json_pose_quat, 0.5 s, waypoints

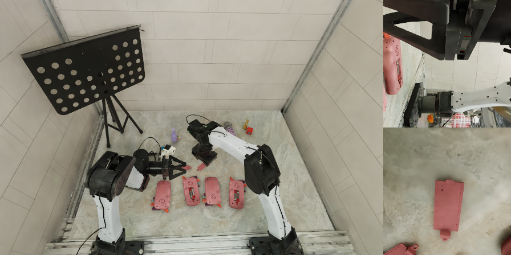R 360 -38 72, 2 2 -100, -69 -72 -3, 48. L 291 56 136, -1 -100 0, 3 0 100, 53. Camera -106 53 902, 63 -4 -78, -3 -100 3
{"right": {"position": [0.360, -0.038, 0.072], "rotation": [0.013, -0.927, 0.375, -0.006], "gripper": 0.048}, "left": {"position": [0.291, 0.056, 0.136], "rotation": [0.706, 0.708, 0.005, -0.014], "gripper": 0.053}}

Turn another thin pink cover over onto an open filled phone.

{"right": {"position": [0.367, -0.042, 0.058], "rotation": [0.000, -0.907, 0.422, 0.004]}, "left": {"position": [0.294, 0.050, 0.140], "rotation": [0.708, 0.706, 0.001, -0.008], "gripper": 0.052}}
